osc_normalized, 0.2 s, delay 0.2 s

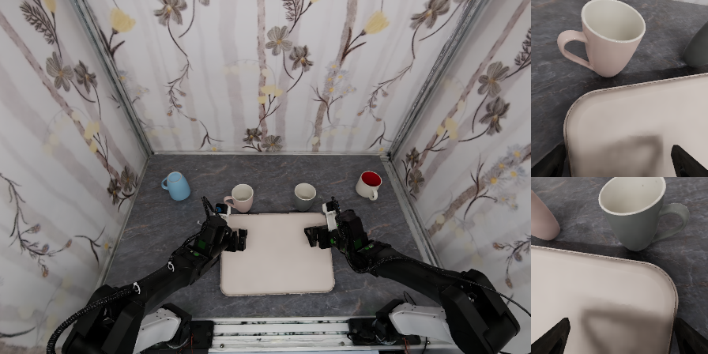R 301 -140 90, 67 36 -64, 28 -93 -24, 94. L 294 160 90, 70 -32 -64, -23 -95 23, 94. Camera -130 70 900, 63 -3 -77, -2 -100 2

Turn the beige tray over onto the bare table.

[0.115, 0.004, -0.028, -0.008, 0.026, 0.000, -1.00, 0.112, -0.003, -0.026, 0.012, 0.023, -0.001, -1.00]
